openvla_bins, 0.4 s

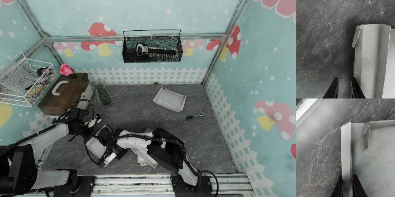R -186 327 730, -23 64 73, -74 -60 30, 14. L -353 222 793, 15 40 90, 81 47 -35, 18. Camera 796, 0 -62 -78

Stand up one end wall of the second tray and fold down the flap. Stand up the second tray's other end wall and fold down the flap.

128 128 128 128 128 128 27 128 129 128 131 129 130 49
